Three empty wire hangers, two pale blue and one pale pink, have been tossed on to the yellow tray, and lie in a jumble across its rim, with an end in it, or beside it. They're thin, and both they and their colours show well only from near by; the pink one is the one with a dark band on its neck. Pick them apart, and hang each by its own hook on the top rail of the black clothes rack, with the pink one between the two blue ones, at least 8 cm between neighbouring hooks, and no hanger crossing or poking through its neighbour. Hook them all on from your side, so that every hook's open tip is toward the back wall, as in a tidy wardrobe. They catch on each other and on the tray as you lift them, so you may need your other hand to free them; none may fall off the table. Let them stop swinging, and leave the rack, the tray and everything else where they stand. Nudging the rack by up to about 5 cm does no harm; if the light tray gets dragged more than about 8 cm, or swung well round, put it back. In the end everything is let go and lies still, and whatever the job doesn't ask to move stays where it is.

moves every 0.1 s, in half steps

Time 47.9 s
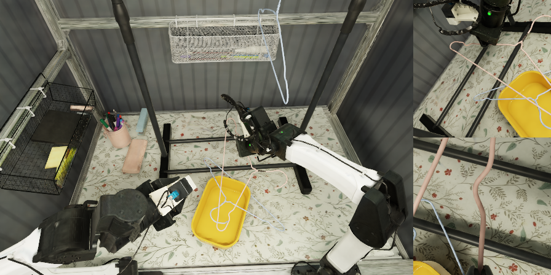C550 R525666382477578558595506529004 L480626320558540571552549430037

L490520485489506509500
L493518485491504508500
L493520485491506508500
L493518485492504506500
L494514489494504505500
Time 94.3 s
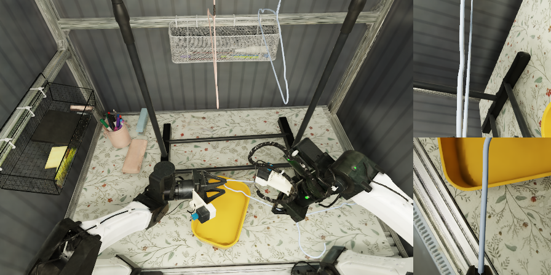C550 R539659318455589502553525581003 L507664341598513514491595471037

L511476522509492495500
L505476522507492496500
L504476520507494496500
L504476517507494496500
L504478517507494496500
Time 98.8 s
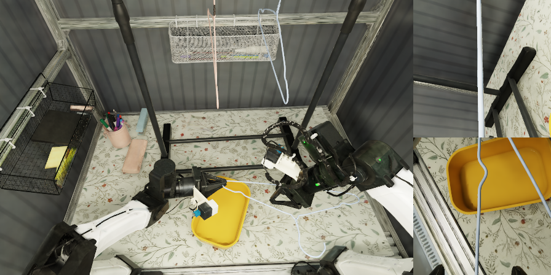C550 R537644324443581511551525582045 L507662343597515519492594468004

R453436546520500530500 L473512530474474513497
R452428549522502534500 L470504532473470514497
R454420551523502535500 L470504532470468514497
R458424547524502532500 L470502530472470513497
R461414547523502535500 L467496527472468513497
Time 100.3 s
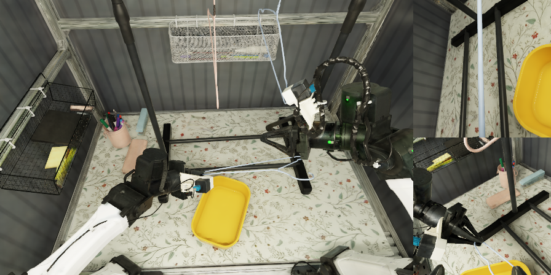C550 R528604342413533537547528584045 L491655348574545549502572430004

R515384521523506535500 L434476530494458499497
R518386522527506533500 L429476537497456497497
R520390522528506531500 L429478537499456496497
R524390519528506528500 L431480538501458494497
R526390525531508529500 L433486534499458493497
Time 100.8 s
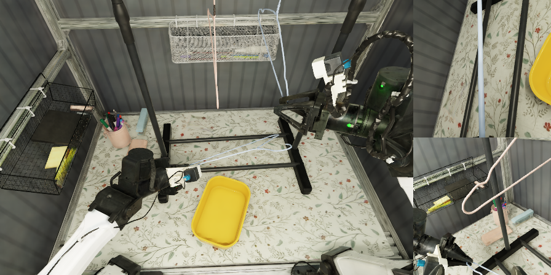C550 R533587347412512546548527584045 L479652351562546564520569430004

R527390530531508529500 L434492530498458491497
R527400533530508527500 L439500526497460490497
R530404543530508527500 L442510521494460489497
R532406549530508527500 L446520516491460489497
R533408553530510527500 L450520515490462488497
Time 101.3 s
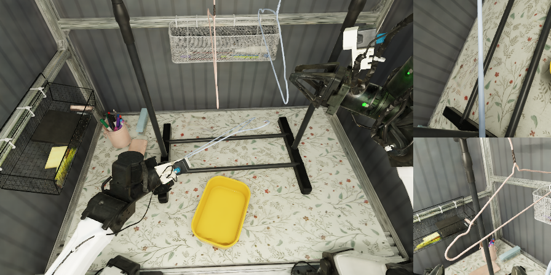C550 R540570356416490553550522584045 L469652354549544575541565436004

R521430535525506521500 L451524506485458484497
R509448514519502513500 L452528501480454482497
R502462499515500509500 L459534487475452479497
R502474499509502505500 L464538478474450477497
R501480502508502504500 L472538466471450477497
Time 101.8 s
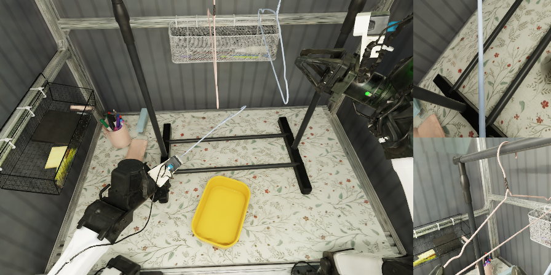C550 R542565359417482552549520585045 L464655351537548579561552440004

R503482503507502502500 L471538462468448477497
R503484503505502503500 L467532457470444478497
R501490504 L462526453472442479497
R501496504 L452504451481438480497
R502500506 L442486451488432482497
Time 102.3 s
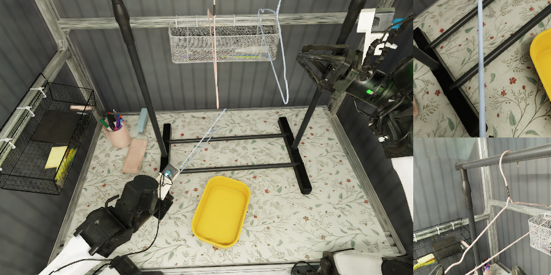C550 R542562358417479552549517585045 L463661338526560576581529449004

R502502506 L436458457500434482497
R502502506 L433438459509436482497
L437444476511446488497
L444434489518454490497
L452426498521462494497
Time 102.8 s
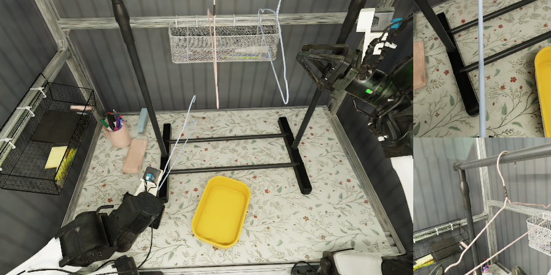C550 R542563359418479552550518585045 L459651329517557580593517468004

L463412496525468493497
L470430501522474495497
L471428508523476497497
L472424513523476499497
L480404514527478499497
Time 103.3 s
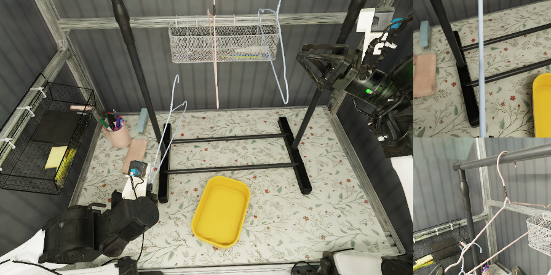C550 R542563359418479553550518585045 L457638327515548586597511477004

L484422513524482501497
L486426514523482502497
L487422516524480504497
L494404515527482501497
L491424515524484504497
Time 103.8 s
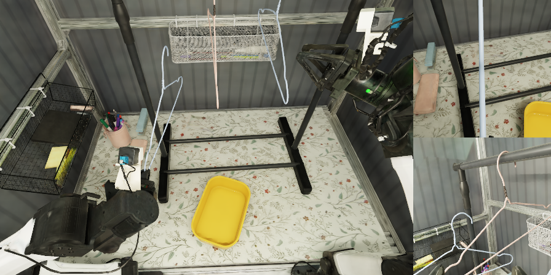C550 R542563359418478553550518585045 L459620328514538591598504483004

L493428516522482505497
L497422518521482504497
L506404521523482502497
L504428517519484505497
L504432520519482508497
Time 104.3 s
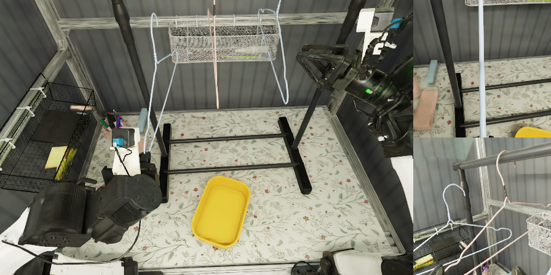C550 R542563359418479553550518585045 L462606330512531594599499488004

L505428525520480509497
L510416528519480508497
L507432525518480509497
L501442527516482510497
L498454530514482511497
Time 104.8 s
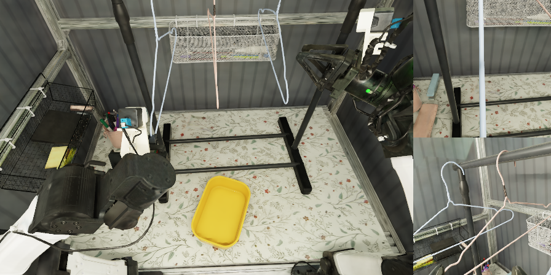C550 R542563359418479553550518585045 L467595334507525596600499493004

L494454531514482511497
L496454527512484508497
L501462523510486510497
L501468520510488510497
L500476518508488509497
